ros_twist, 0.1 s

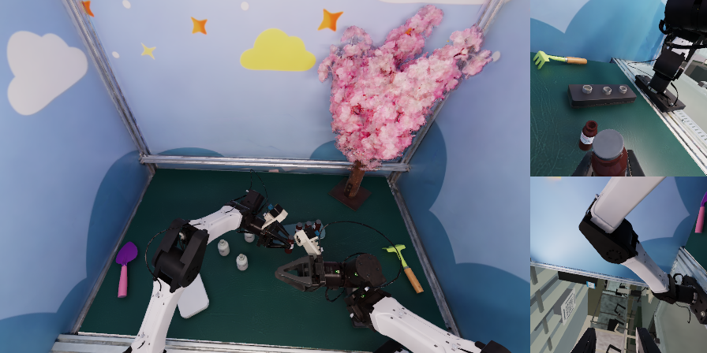R 171 -41 282, 0 99 12, 14 12 -98, 32. L 327 -80 132, -46 -88 -12, -85 40 34, 25. Camera -56 -1 860, 68 0 -73, -1 -100 0

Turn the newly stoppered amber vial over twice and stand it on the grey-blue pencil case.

right_twist: {linear: {x: 0.000, y: 0.000, z: 0.000}, angular: {x: 0.00, y: 0.00, z: 0.00}}
right_gripper: {position: 0.032}
left_twist: {linear: {x: 0.002, y: -0.003, z: 0.012}, angular: {x: 0.02, y: 0.01, z: -0.01}}
left_gripper: {position: 0.000}
